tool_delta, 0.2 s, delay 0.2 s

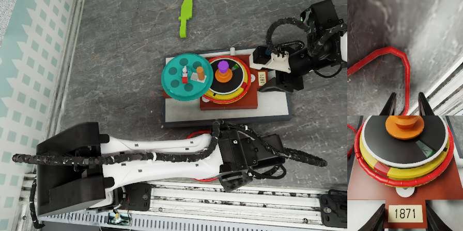R 110 662 312, -71 71 2, 4 1 100, 50. L 7 686 81, 2 100 1, 40 0 -92, 27. Camera 712, -19 93 32, 98 20 0

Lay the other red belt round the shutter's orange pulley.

R500500500500500500459 L501500511500497499499
